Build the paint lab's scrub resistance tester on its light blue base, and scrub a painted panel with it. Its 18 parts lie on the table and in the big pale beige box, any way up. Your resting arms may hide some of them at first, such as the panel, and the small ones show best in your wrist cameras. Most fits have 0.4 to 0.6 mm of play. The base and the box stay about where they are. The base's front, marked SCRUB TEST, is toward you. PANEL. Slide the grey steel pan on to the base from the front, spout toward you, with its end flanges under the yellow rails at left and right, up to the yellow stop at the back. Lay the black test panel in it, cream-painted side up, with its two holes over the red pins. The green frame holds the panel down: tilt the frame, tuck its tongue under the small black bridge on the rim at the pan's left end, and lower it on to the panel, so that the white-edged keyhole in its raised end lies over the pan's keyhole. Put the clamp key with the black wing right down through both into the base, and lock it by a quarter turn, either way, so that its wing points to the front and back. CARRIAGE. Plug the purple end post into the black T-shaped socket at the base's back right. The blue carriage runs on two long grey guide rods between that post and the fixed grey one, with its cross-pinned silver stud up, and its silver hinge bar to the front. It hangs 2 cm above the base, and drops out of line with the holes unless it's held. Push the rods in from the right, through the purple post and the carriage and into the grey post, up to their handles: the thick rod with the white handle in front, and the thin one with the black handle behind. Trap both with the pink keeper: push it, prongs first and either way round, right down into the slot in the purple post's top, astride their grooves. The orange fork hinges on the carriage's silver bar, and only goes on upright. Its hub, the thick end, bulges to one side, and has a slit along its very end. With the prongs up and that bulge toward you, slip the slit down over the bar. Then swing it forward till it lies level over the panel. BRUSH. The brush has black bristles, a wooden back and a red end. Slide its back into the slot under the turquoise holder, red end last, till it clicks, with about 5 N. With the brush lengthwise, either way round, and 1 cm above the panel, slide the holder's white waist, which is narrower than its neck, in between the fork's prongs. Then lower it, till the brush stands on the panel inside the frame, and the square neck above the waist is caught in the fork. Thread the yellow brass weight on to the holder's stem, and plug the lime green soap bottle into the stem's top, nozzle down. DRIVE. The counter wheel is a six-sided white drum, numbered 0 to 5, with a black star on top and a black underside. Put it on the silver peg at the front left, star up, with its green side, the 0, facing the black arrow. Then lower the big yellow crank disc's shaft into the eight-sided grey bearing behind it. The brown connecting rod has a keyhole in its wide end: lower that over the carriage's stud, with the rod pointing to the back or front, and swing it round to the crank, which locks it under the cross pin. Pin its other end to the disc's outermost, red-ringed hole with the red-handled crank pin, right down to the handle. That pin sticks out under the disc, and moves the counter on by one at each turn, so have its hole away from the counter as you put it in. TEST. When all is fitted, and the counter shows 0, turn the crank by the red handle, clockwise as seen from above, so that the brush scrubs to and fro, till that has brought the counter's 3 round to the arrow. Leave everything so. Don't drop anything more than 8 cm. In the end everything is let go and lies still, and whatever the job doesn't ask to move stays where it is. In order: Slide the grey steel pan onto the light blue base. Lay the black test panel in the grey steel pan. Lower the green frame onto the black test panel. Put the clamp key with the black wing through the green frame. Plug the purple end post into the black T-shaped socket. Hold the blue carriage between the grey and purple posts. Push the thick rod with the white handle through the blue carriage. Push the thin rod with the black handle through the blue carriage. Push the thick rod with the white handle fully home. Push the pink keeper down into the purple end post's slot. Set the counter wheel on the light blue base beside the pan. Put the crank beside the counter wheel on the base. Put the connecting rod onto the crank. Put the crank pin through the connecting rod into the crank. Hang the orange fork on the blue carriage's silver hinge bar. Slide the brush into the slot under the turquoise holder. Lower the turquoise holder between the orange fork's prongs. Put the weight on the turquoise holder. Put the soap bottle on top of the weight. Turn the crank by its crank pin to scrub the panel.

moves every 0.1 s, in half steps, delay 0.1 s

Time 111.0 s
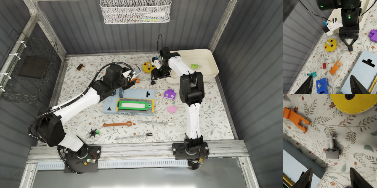C560 R515723408461591514586529543062 L479679385552549570547552429056

R501506497
R499506498
hold
hold
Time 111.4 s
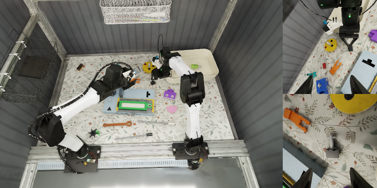C560 R515723408461591514586530542062 L479679385552549570547552429056

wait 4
R496518500499494498500
R494534501499490498500
R491546500499488498500
R491556500499486498500
R491562496496486497500
R491554496496486497500
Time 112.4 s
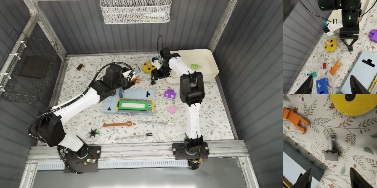C560 R514726409461591514584529545062 L479679385552549570547552429056

R488546495496490497500
R486540494497492499500
R483540493497492499500
R482544492495494498500
